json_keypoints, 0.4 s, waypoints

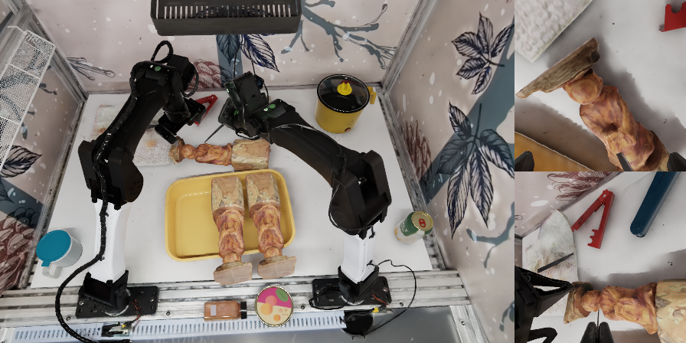R 438 3 210, 61 39 -69, -14 -80 -58, 1. L 447 136 143, 12 -5 -99, 75 -65 12, 90. Camera -129 -45 883, 50 -3 -86, -4 -100 1
{"right": {"points": [364.3, -44.0, 292.5, 439.4, 11.4, 216.4, 436.4, -5.5, 204.0]}, "left": {"points": [432.1, 141.4, 262.1, 488.0, 99.9, 149.9, 406.0, 171.8, 136.3]}}

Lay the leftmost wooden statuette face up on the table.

{"right": {"points": [366.6, -25.9, 284.0, 442.8, 28.4, 208.2, 440.0, 12.3, 196.6]}, "left": {"points": [435.0, 145.9, 255.4, 499.1, 123.8, 142.1, 396.5, 162.2, 130.2]}}
